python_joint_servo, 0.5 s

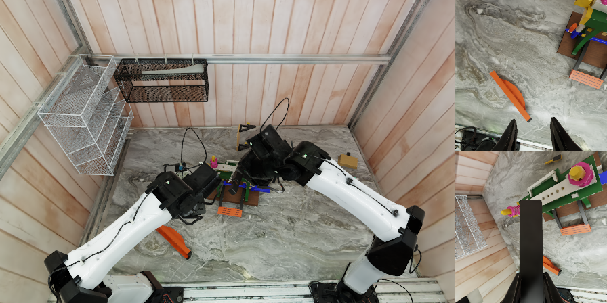R joints 49 96 104 -59 3 85, 291 16 283, 44 45 -78, -45 -64 -62, 23. L joints -45 74 78 -83 -23 -54, 212 186 219, 41 14 -90, 20 -98 -6, 36. Camera -123 71 887, 63 -2 -78, -2 -100 0
right.servo_j([0.863, 1.667, 1.817, -1.030, 0.049, 1.483])
right.gripper.move(0.023)
left.servo_j([-0.794, 1.288, 1.360, -1.440, -0.401, -0.936])
left.gripper.move(0.036)

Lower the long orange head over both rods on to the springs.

right.servo_j([0.863, 1.667, 1.817, -1.030, 0.048, 1.483])
right.gripper.move(0.000)
left.servo_j([-0.474, 1.562, 1.282, -1.499, -0.171, -1.193])
left.gripper.move(0.038)
